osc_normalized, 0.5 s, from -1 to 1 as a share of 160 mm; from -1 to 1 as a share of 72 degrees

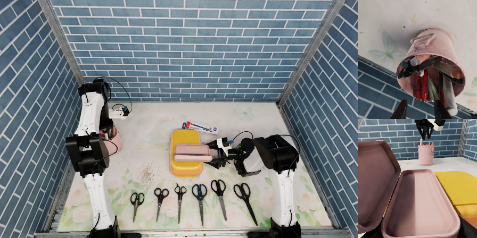R 354 -70 66, 6 100 -2, 100 -6 -2, 74. L 438 401 155, 5 20 -98, -87 -47 -14, 31. Camera -118 78 887, 64 -2 -77, -1 -100 2

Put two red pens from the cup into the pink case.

[0.000, 0.000, 0.000, 0.000, 0.000, 0.000, -0.59, 0.002, 0.026, -0.171, 0.004, 0.002, -0.002, 0.35]
